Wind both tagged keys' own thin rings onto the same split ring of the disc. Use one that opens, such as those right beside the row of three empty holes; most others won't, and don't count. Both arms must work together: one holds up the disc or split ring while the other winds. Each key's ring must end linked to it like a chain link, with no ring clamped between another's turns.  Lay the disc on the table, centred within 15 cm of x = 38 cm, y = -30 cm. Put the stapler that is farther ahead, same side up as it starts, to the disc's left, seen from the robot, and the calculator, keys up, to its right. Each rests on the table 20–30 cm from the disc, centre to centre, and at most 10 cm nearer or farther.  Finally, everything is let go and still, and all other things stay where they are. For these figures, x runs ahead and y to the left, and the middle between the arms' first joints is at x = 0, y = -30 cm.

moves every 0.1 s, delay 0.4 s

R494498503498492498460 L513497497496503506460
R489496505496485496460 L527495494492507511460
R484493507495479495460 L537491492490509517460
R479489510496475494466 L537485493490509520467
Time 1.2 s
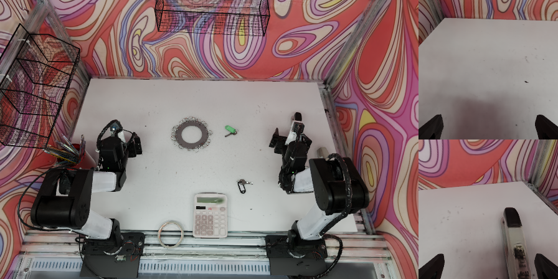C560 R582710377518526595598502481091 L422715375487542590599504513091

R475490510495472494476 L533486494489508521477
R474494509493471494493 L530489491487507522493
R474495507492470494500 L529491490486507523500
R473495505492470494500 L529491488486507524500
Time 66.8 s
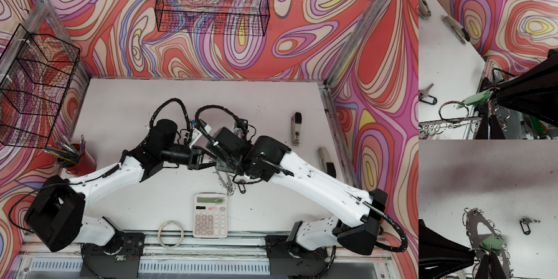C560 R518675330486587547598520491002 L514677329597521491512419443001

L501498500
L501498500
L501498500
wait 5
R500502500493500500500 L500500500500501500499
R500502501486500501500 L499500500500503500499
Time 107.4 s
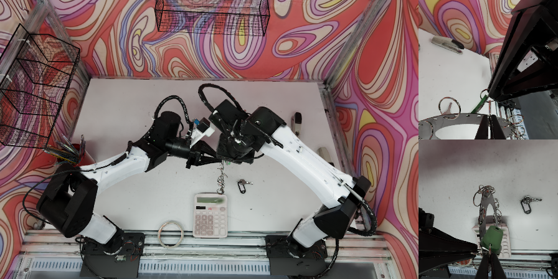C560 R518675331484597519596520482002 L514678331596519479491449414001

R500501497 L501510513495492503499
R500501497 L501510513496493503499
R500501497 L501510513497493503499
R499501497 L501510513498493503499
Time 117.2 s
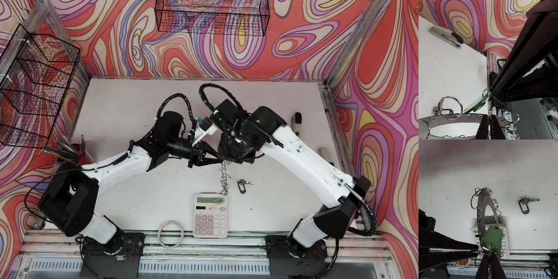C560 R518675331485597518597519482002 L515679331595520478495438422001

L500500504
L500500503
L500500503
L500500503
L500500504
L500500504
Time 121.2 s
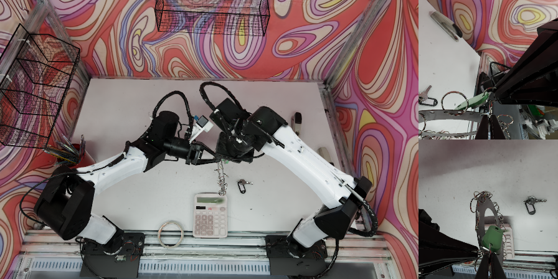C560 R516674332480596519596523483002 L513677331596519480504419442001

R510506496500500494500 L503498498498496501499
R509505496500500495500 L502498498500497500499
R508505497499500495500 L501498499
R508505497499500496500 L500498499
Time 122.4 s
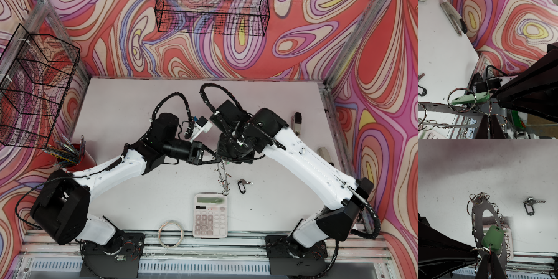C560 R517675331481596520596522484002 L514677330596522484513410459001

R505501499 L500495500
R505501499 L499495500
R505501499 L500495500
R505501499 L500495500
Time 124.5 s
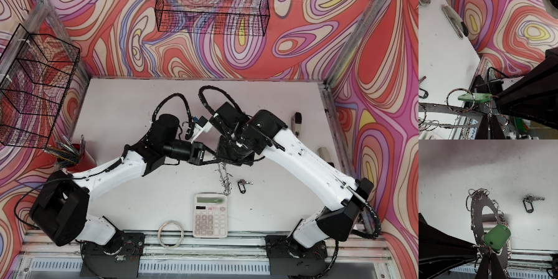C560 R517675330482596519596521485002 L514677331597522486514411457001

R497500504 L502498497
R497500504 L502498497
R497500503 L502498497
R497500503 L501498497
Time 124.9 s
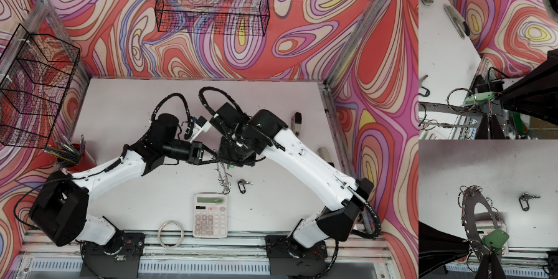C560 R518675329484597518597519484002 L513677331597522487515410458001

R498501501 L501498498
L501498499
hold
hold
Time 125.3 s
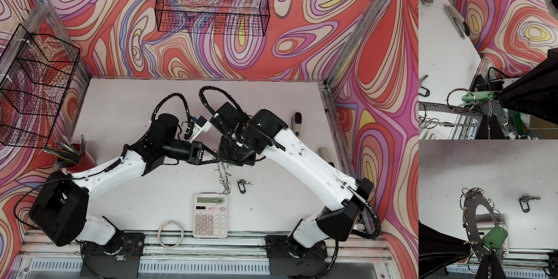C560 R518675330484597519597519484002 L513677331597522487515410458001

hold
hold
hold
hold
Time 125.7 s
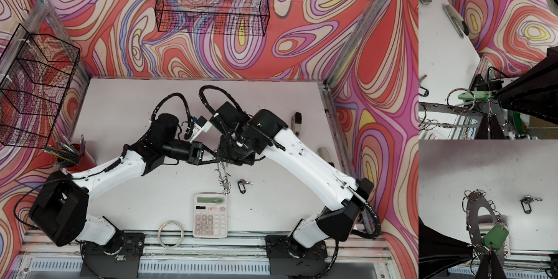C560 R518675330483597519597520484002 L513677331597522486514410458001

hold
hold
hold
hold
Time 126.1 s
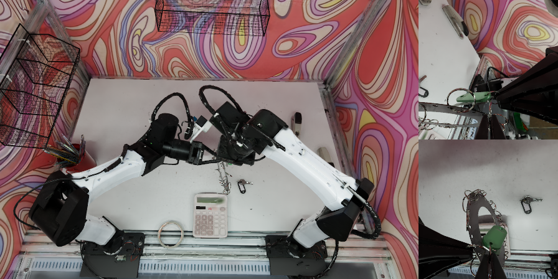C560 R518675330483597519597521484002 L513677331597522486514410458001

hold
hold
hold
hold
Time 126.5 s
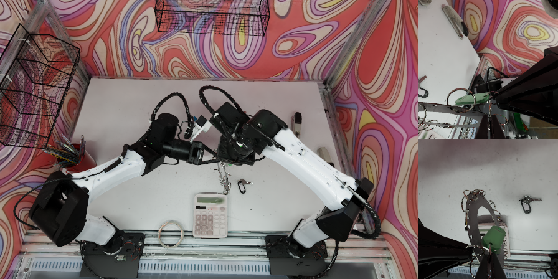C560 R518675330483597519597520484002 L513677331597522486514411458001

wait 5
R500499500 L500500498
R499499500 L500500497
L500500496
L500500496
L499500497
R499499501 L499501498
L499502500
R498499501 L499502500
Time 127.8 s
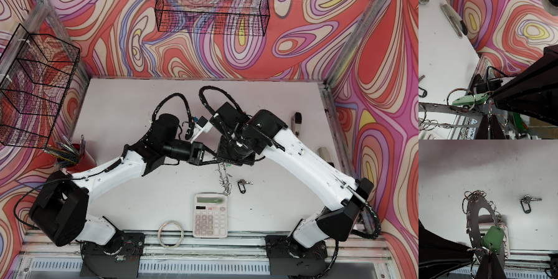C560 R518675330483597519597520484002 L514676330597522485513411457001

R498499501 L499502500
R498499501 L499502500
R498499501 L499502500
R498499501 L499502500
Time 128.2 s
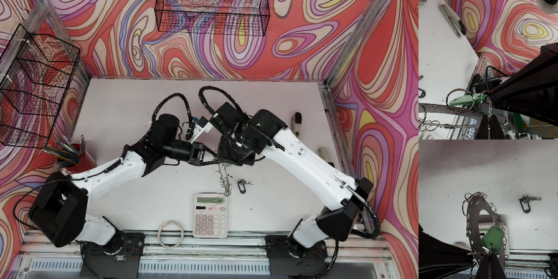C560 R518676330484597519597519484002 L514676330597521485513411457001

L499503499
L499503499
L499503499
L499503500
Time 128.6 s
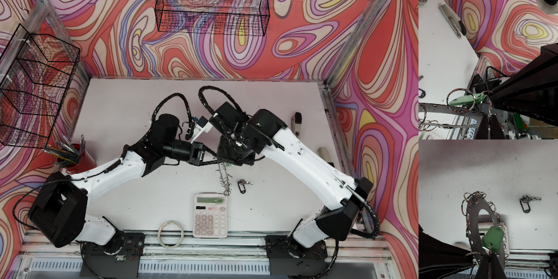C560 R518675330484597519597519484002 L514676330597521486513411457001

L500502499
L500502500
hold
hold
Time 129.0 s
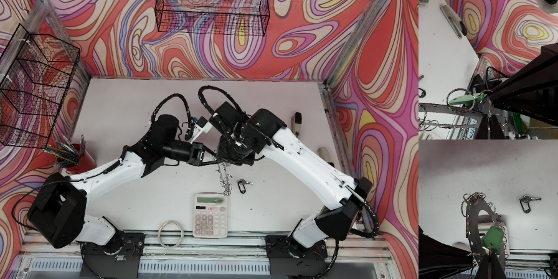C560 R518676330484597519597519484002 L514676330597521486514411457001

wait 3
L500502500501500500499
R499499500 L500503501503500500499
L501504501505501499499
L501505502508501499499
R499499500 L501505502511502499499
L501506503513502499499
L501506503510502499499
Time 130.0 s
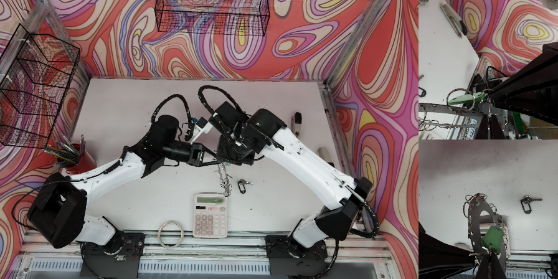C560 R518675330483597519597520484002 L514676329597521486514411457001

L501506503507501500499
L501506503504501500499
L501506503
L501506503
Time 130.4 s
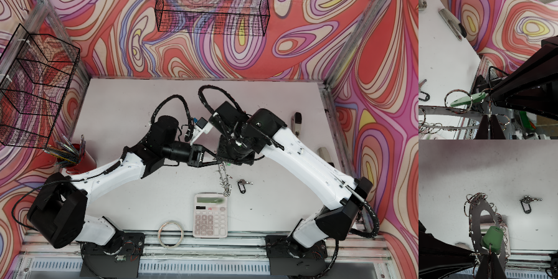C560 R518675330483597519597520484002 L514676329597521486511414450001

L501506503
L501506502
R498500500 L501505501
L500503500
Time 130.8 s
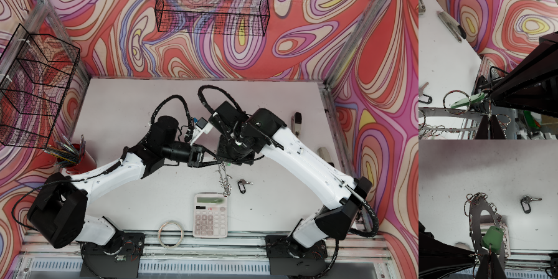C560 R518675330484597519597520483002 L514676329597521486510416446001

R498500500
hold
R498500500
hold
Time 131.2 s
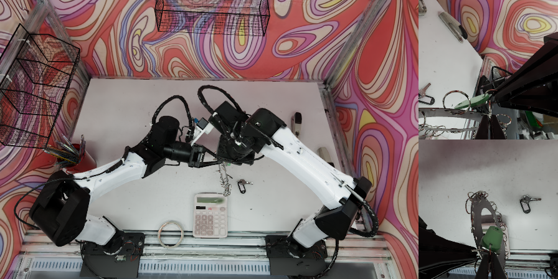C560 R518675330484597519597519483002 L514678330597521486510417445001

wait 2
R498500501
R498499501 L501502500500501499499
R498499501 L501503501502502498499
R498499501 L500503502503503498499
R497498501 L500503503505503498499
R497497500 L500503504506503498499
R497497500 L500504505507502498499
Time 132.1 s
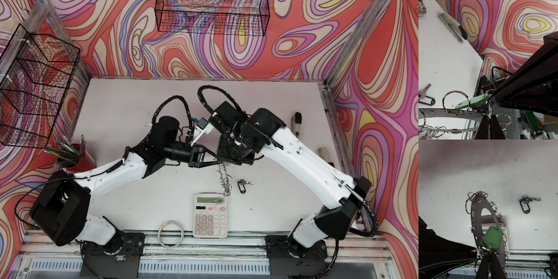C560 R518675331485597519597519483002 L514678330597520486509417444001

R497498501 L500504507507502498499
R497498500 L500504506505501499499
R497498500 L500504506
R497498500 L500503506
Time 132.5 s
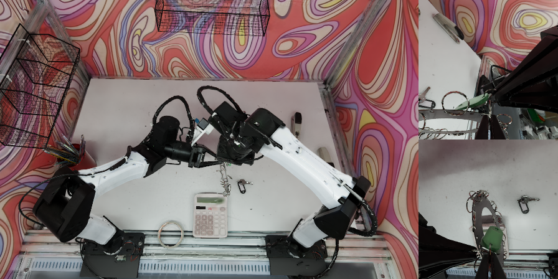C560 R518676331486597519597518483002 L515678330597518483504420440001

R497498500 L500503506500497501499
R497498501 L500503506500497502499
R497498500 L500503506499497502499
R498498500 L500503506499497502499
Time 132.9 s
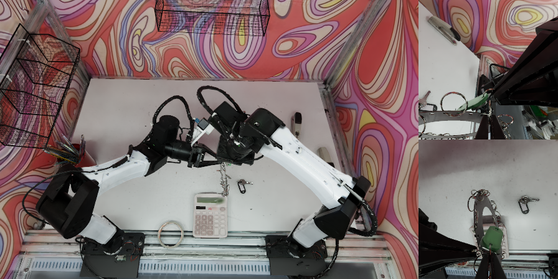C560 R518676331485597519597518483002 L515679330597516480499423437001

R498498500 L501503504499497502499
R498498500 L501503504499498502499
R498498500 L501503504499498502499
R498498500 L501503504
R498498500 L500503503
R498498499 L500502503
R498498499 L500502503
R498498499 L500503503
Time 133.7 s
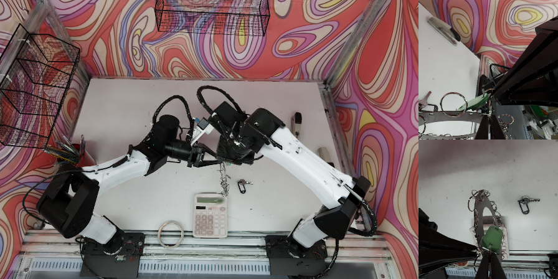C560 R518676331485597519597518483002 L515679331597516480499423436001

R498498499 L500502503
R498499499 L500502503
R498499499 L500503503
R498499499 L500503503
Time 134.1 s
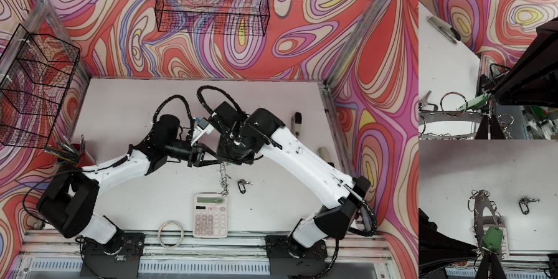C560 R518676331485597519597518483002 L515679331597516480500423436001

R498499499 L500503503
R498499499 L500503504502498501499
R498499499 L500504506504497501499
R498499499 L500505508506497502499
R498499499 L500505509507497502499
R498499499 L500505509506497502499
L500506509505496502499
L500506508503496502499
L500506508502496502499
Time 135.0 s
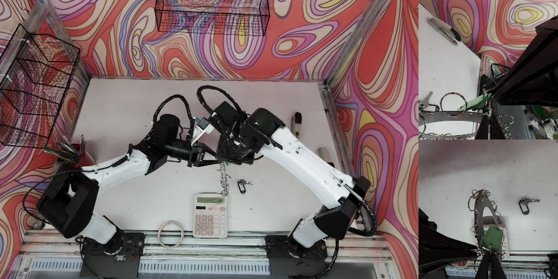C560 R518676331485597520597518483002 L515678331596517480499425434001

L500506508502496502499
L500506508501496502499
L500506508501495502499
L500506508501495502499
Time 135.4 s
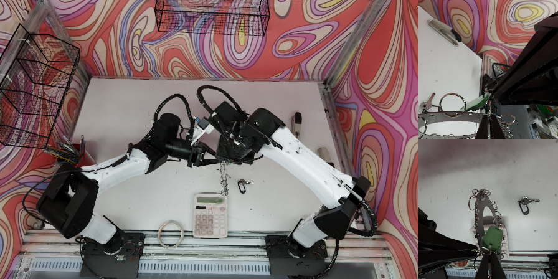C560 R518675331485597520597518483002 L515678331596517480499427432001

L500506508501495502499
L500506508501496502499
L500506508501496502499
L500506508501495502499
L500506508501495502499
L500507510503496502499
L500508512505496501499
L500508513506497501499
L500509515507497501499
L500509514506496501499
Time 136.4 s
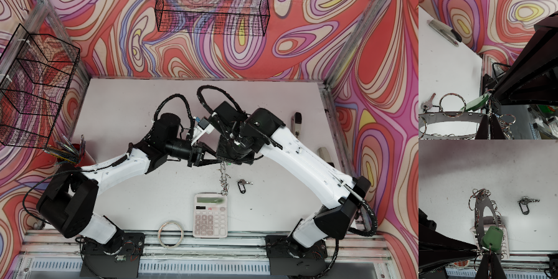C560 R518675331485597520597518483002 L515678331596517480499427431001

R498500498 L499509513504495502499
R497500498 L499509512503494502499
R498500498 L499509512502494502499
R498500498 L499509512502494502499
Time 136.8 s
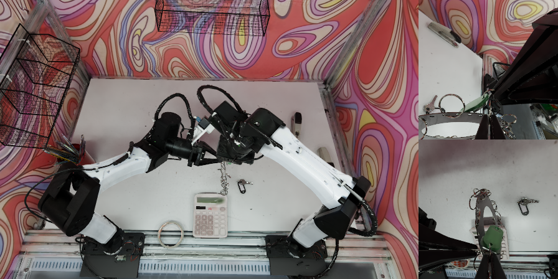C560 R518675331486597520597518483002 L515678332596517478496430429001

R498500498 L499509512502494502499
R498500498 L499509512502494502499
R498500498 L499509512502494502499
R498500498 L499509512502494502499
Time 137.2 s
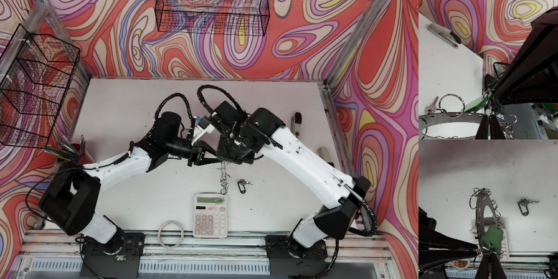C560 R518675332486597521597518483002 L515678332596517478496431427001

R498500497 L499509512501494502499
R498500497 L499509512501494502499
R498500498 L499509512501494502499
R498500497 L499509512501494502499
R498500497 L499510513503495502499
R498500497 L499511514505495502499
R498500497 L499511515507495502499
R498500497 L499512517508495502499
R498500497 L498512516506495502499
R498500497 L498512516504494502499
R498500496 L498512515502493503499
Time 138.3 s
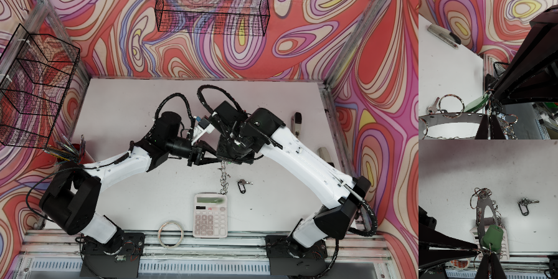C560 R518675332486597521597518483002 L515678332596517478494433426001

R498500496 L499512514502493503499
R498500496 L499512514501493503499
R498500496 L499512514501493503499
R498500496 L499512514501493503499
